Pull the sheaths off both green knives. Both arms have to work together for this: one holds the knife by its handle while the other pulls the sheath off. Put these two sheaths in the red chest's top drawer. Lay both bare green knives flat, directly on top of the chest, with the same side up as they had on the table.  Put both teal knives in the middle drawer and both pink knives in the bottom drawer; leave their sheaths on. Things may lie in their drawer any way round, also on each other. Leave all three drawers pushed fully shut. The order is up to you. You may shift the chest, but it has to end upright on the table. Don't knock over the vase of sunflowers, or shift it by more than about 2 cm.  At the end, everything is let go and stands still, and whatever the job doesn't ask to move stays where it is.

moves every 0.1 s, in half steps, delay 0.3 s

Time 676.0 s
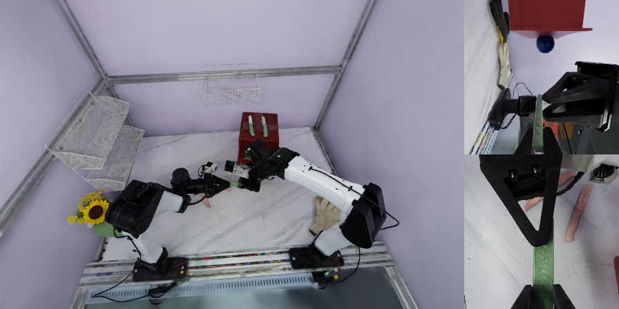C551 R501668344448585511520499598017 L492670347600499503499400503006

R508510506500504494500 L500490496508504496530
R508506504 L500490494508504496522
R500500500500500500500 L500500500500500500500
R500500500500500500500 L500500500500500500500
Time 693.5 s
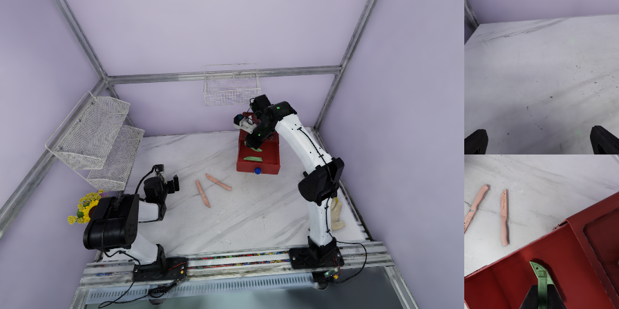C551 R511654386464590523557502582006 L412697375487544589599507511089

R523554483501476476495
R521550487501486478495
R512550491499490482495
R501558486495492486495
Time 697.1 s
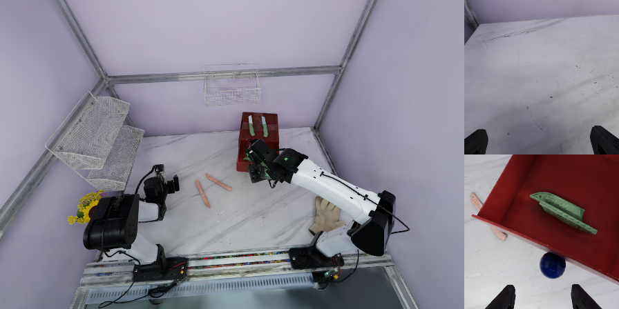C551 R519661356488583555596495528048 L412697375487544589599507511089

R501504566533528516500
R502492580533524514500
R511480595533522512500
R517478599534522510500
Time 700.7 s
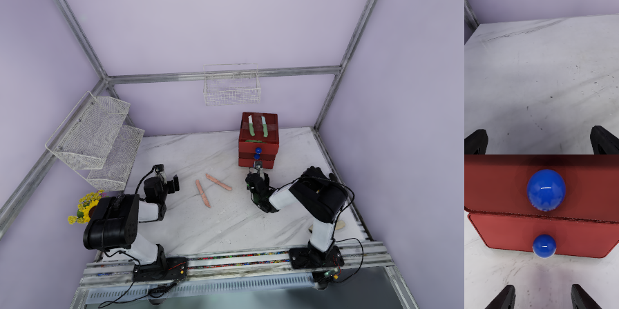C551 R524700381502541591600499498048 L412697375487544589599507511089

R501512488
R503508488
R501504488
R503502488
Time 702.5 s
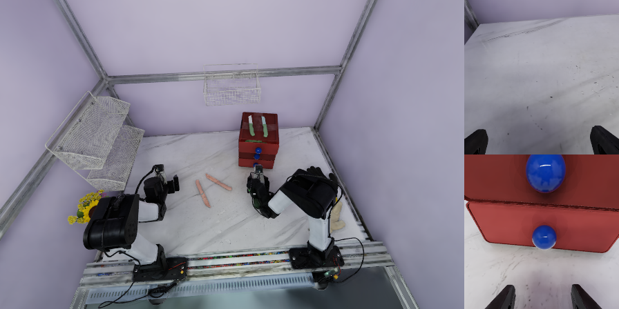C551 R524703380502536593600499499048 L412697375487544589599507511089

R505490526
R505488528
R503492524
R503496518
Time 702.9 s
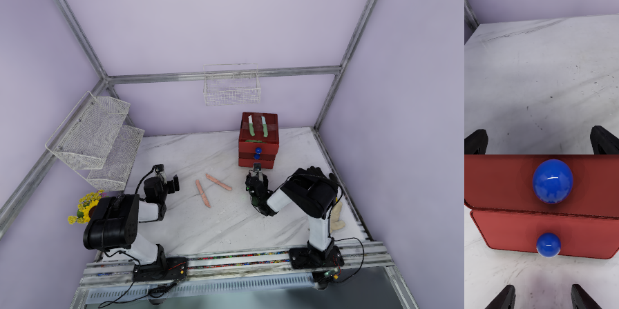C551 R522702382502536593600500498048 L412697375487544589599507511089

R501498512
R502500510
R501500512
R501498512
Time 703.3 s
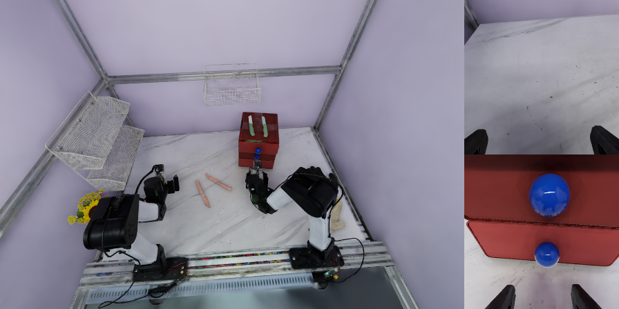C551 R523701384503535594600500497048 L412697375487544589599507511089

R500498510
R498500506
R496502502
hold
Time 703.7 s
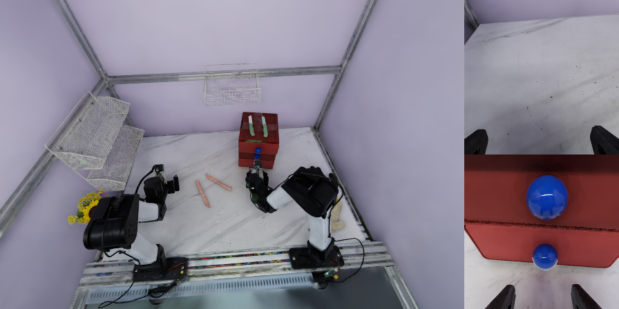C551 R523701385504535593600499496048 L412697375487544589599507511089

hold
hold
hold
hold
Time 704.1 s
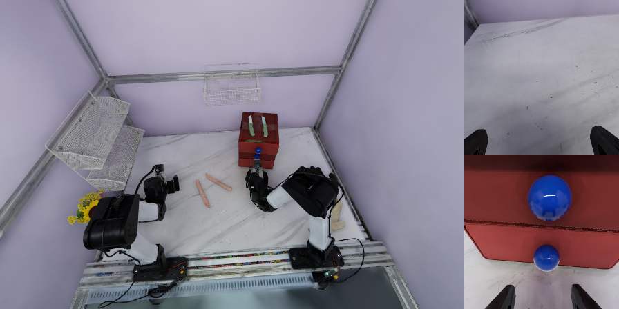C551 R523701385503536593600499497048 L412697375487544589599507511089

R504502494490502496500
R509504488480502491500
R511476486470502491500
R513440487466504494500
R512394491468506500500
R513380489468506502500
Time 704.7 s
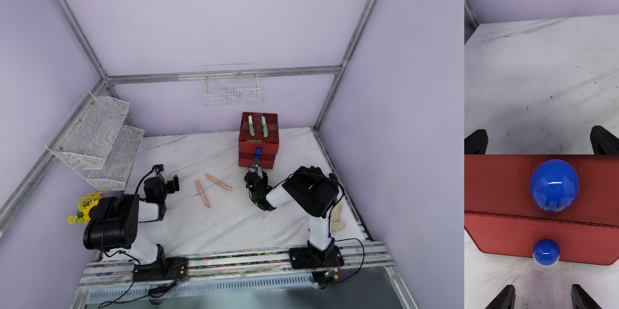C551 R523703385505542591600494497048 L412697375487544589599507511089

R517388485468506502500
R519400483468506500500
R517422489478506503500
R512434497486504505500
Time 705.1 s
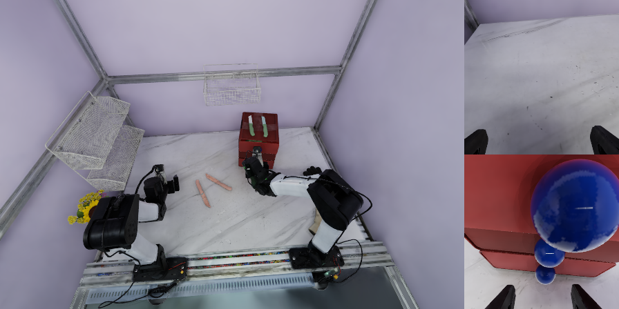C551 R522687387505550586600496496048 L412697375487544589599507511089

R512464499492504504500
R512478505
R510488510
R507490518
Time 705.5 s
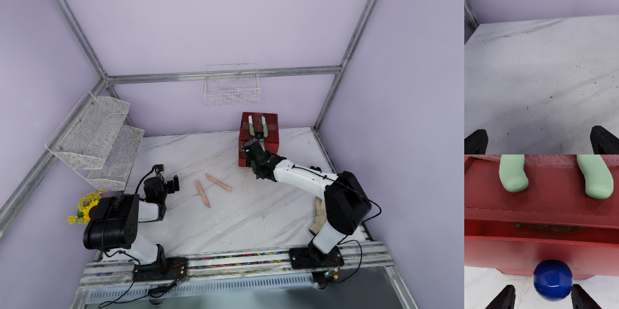C551 R523670389506558581600498494048 L412697375487544589599507511089

R505492526
R503496528
R501498528
R501496530
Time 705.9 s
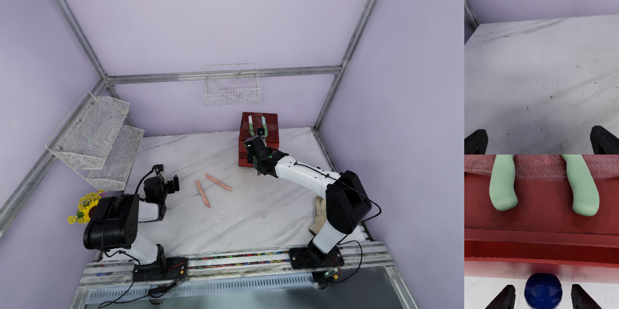C551 R524669392507559580600499492048 L412697375487544589599507511089

R501492528
R503490528
R501490522
R503488522
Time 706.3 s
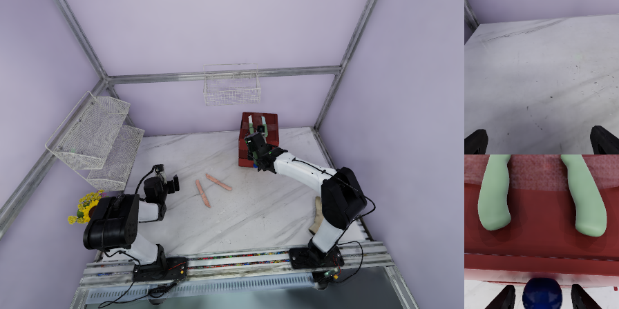C551 R525670396507561579600499492048 L412697375487544589599507511089

R503488518506502502500
R501486516506502502500
R501486516506502502500
R499486514506502502500
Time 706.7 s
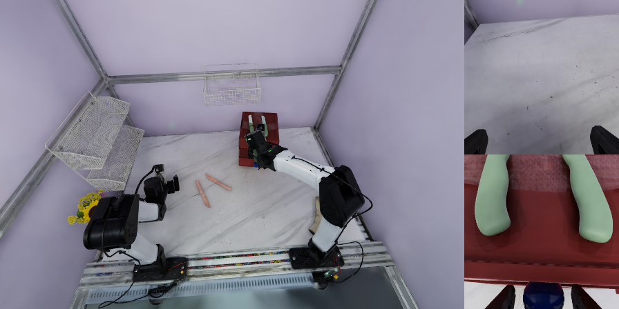C551 R525670397507562578600498493048 L412697375487544589599507511089

R502486506508504502500
R502484498508504502500
R499486486512504503500
R495486472516504505500
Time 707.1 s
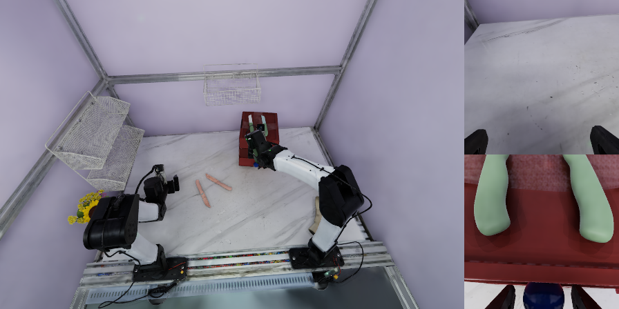C551 R525670398507562578600498493048 L412697375487544589599507511089

R494504464522504505500
R488512455528502507500
R486526463532500510500
R489536475536500510500
R491532488536500510500
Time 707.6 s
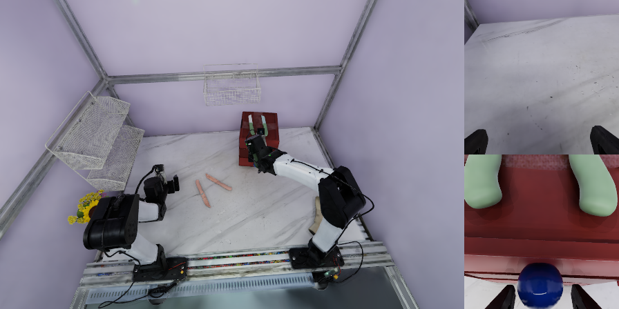C551 R526675395508560580600497493048 L412697375487544589599507511089

R492534494534500508500
R490540496530498505500
R492546494526498503500
R494540490522498501500
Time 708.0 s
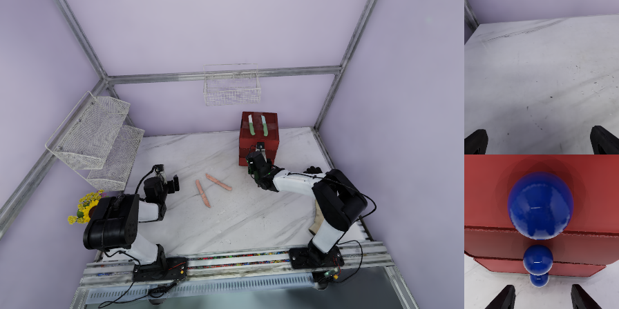C551 R525685390505552585600499494048 L412697375487544589599507511089

R492512494520500503500
R490502494518500503500
R492502494516500503500
R497516488512500501500
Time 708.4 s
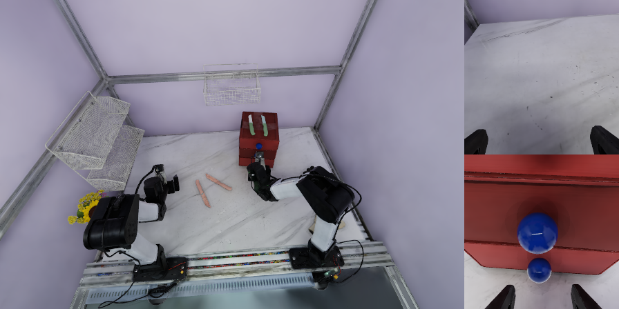C551 R526695389504546589600499496048 L412697375487544589599507511089

R501524484506500498500
R501520484506500498500
R499514484506500498500
R501516484506500498500
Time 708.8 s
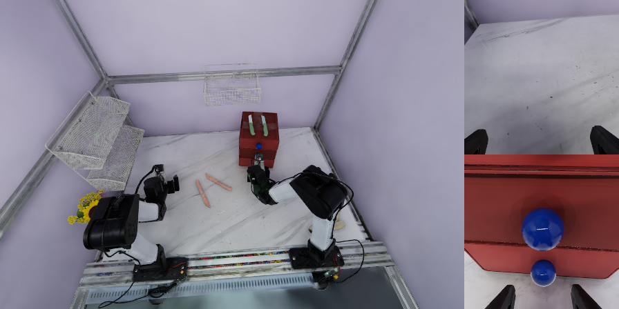C551 R525697389503540592600500496048 L412697375487544589599507511089

R501518482
R501516484
R501508484
R499504486
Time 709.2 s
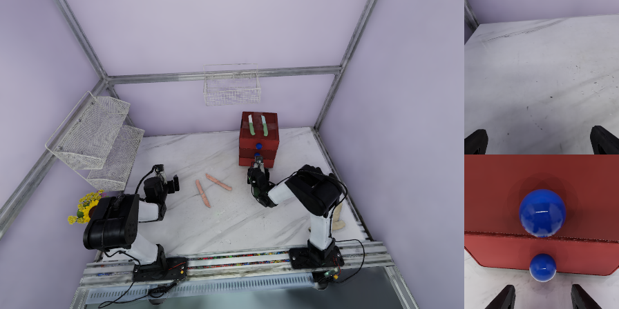C551 R525700389503538592600500497048 L412697375487544589599507511089

R501502484
R501504484
R501506484
R501506484
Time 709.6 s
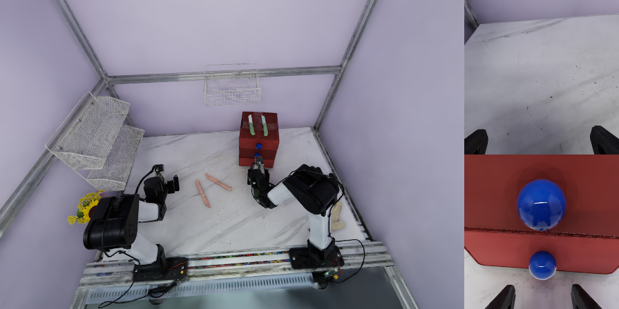C551 R525701389503537593600500497048 L412697375487544589599507511089

R501504486
R502502492
hold
hold
